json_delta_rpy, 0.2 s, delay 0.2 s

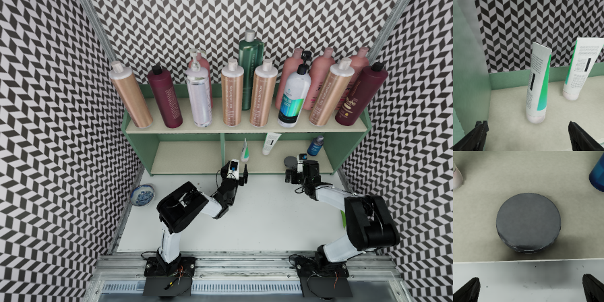R 407 -282 82, 75 -2 -66, -1 -100 3, 94. L 399 25 161, 97 -24 -1, -24 -97 1, 79. Camera -110 65 899, 63 1 -78, 0 -100 -1

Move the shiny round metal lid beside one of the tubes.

{"right": {"position": {"x": 5.1, "y": 0.0, "z": -0.7}, "rotation": {"roll": -0.1, "pitch": 0.5, "yaw": 0.0}}, "left": {"position": {"x": 5.2, "y": -2.4, "z": -0.1}, "grip": 0.83}}
